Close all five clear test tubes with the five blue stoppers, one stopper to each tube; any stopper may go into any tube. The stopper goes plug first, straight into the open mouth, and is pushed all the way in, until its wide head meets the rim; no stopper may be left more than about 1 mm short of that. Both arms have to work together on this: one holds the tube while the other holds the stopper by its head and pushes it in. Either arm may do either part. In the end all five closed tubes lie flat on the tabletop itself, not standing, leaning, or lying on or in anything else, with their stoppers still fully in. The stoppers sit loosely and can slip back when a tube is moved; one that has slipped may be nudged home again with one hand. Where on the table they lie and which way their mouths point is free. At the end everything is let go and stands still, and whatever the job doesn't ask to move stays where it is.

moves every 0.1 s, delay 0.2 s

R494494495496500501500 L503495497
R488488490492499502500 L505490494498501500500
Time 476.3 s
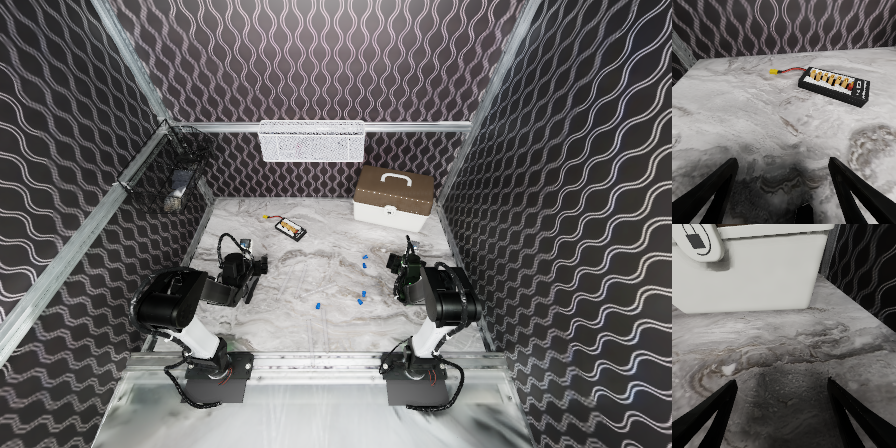C550 R568709387520546587597506475093 L417707386504546589600503494093

R479487483485499503460 L511485488497502500460
R472489480481499504460 L516481484496503499460
R469501474475500505460 L521486477494504500460
R471513465469501504476 L523496472490504500477
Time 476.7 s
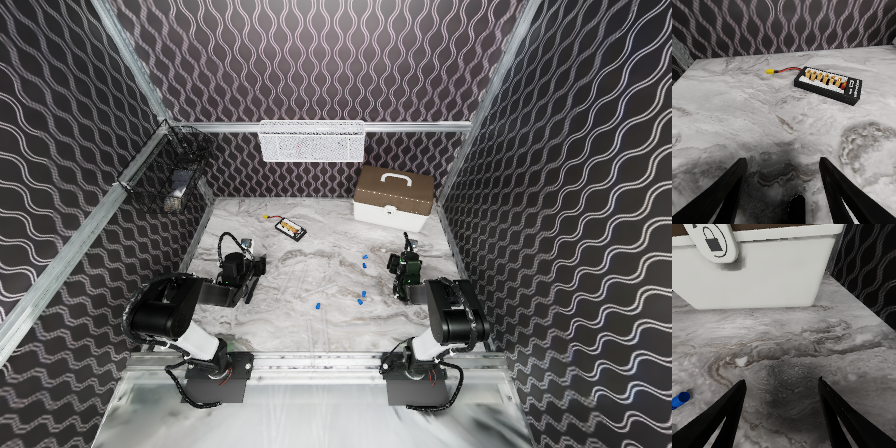C550 R562703385515552584597507478054 L421702383507547588600502491054

R473518460467502504486 L523503468488504501487
R474515459468502503500 L522507466488503501500
R474510460469503503500 L521508466488502502500
R474506460470503503500 L520508466488502502500
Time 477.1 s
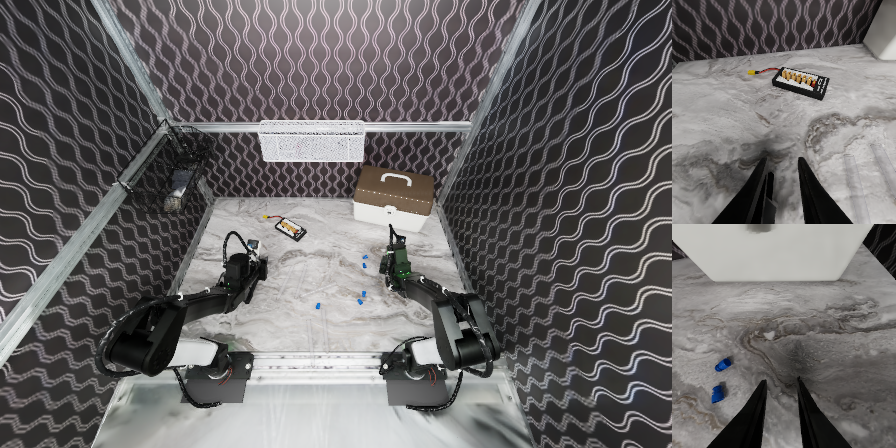C550 R550705377508574567598506481031 L430699375514553584598501483031

R474505461470503503500 L519508467488502502500
R473508459469502503500 L519506468489502502500
R473510457469502503500 L519506471490501502500
R474508459471501503500 L517504476492500502500
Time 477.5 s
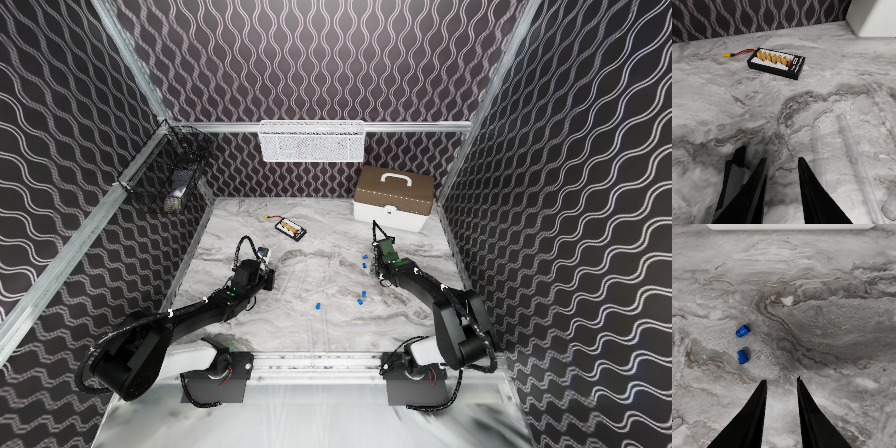C550 R540705369505588546598505480031 L440702364519562576597500475031

R481505467477502502500 L510500485495499501500
R485503471480502502500 L506498492498498501500
R487502475482502501500 L504496496499497500500
R487501478484501501500 L505496498
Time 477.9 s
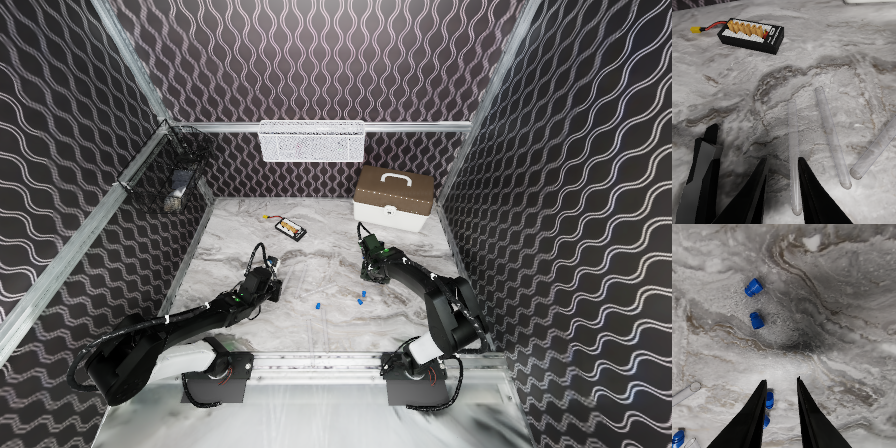C550 R532707360502597525598503480031 L445706356521570569596500471031

R488501481487501501500 L505496499501498499500
R492500484489501500500 L504496501
R494501486491501500500 L502497502
R495502489492501500500 L502499501501499500500
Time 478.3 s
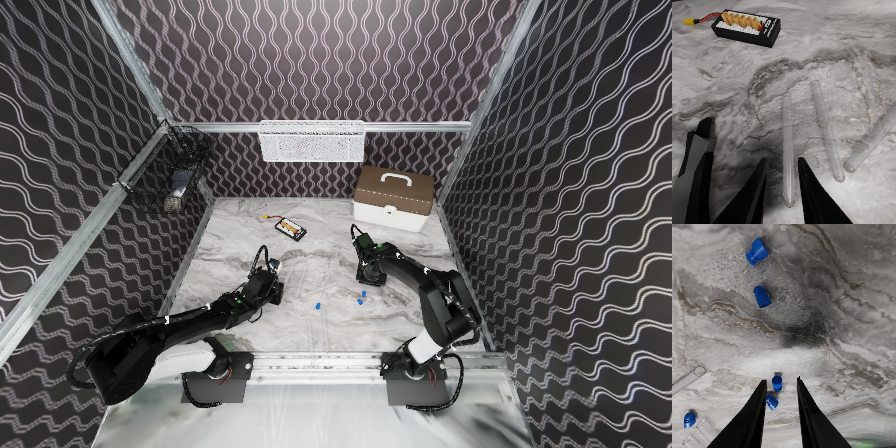C550 R529707356500599514598502480031 L447706355521570568596500471031

R494503489492501499500 L503500501
R493503490492500499500 L503500500500499500500
R494502491493500499500 L503500500
R497500492495501499500 L501498502
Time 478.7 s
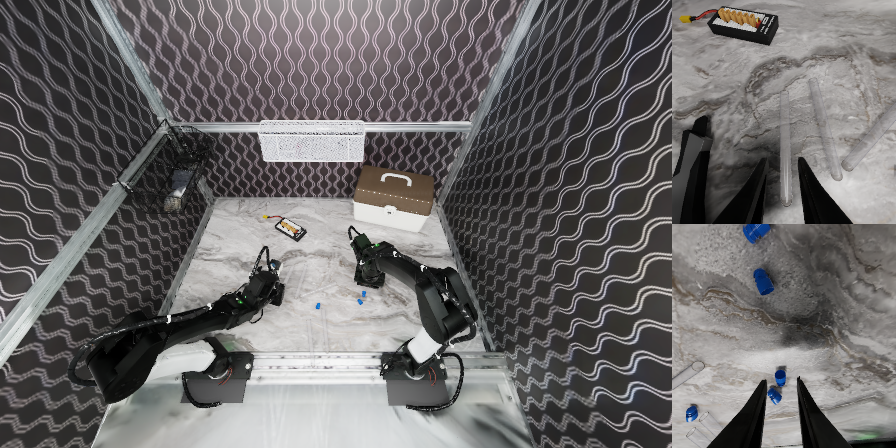C550 R527709354500600509598502479031 L448707354521571567596500470031

R499499493496501499500 L500498503
R499499494497501499500 L500497503
R500499495497500499500 L500496503
R500499495497500499500 L500496503
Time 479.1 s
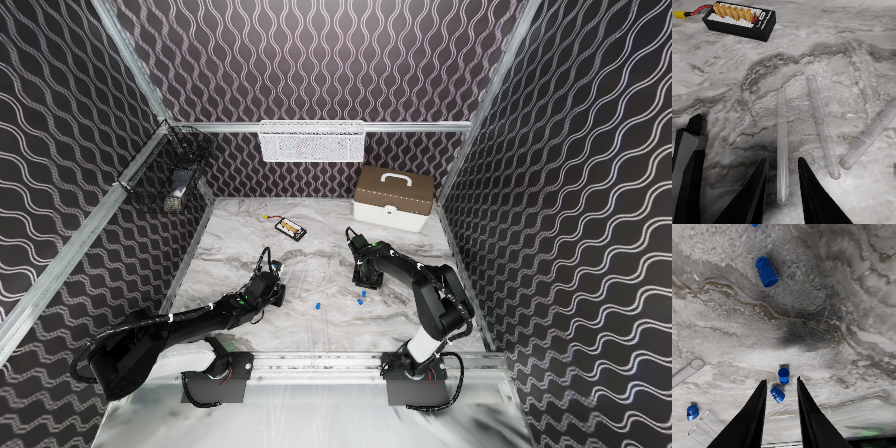C550 R526709353499600507598502479031 L448708353521572566596500470031

R500498495497500499500 L500496504
R500499496 L500496503
R500499498 L501496503
L501497503
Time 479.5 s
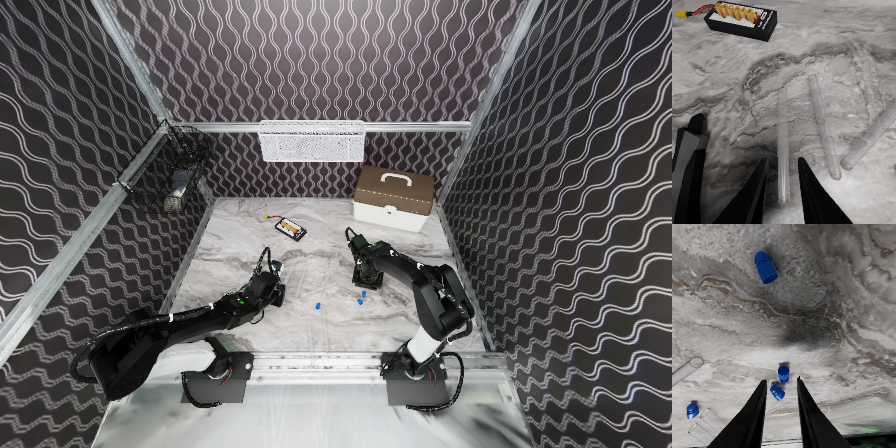C550 R526709353500600505598501479031 L447708353520572567596500472031

L501497503
L502497502
L501497502
L501498501
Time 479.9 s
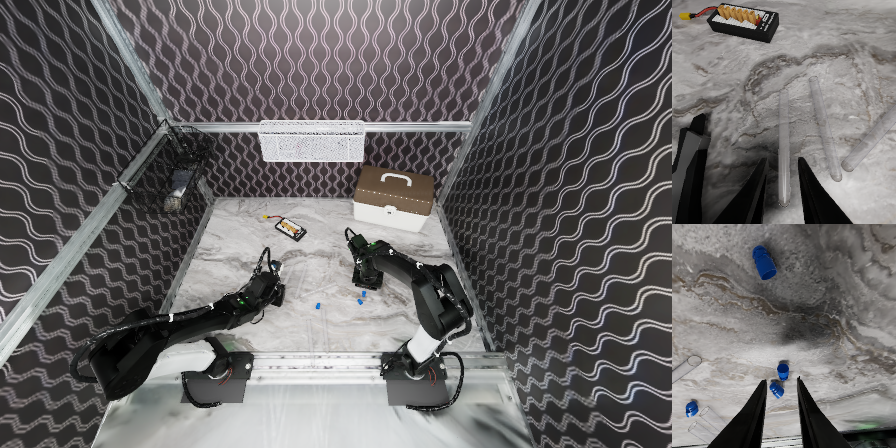C550 R526709352500600504598500479031 L448708354520571567596500472031

L501498501
hold
hold
hold
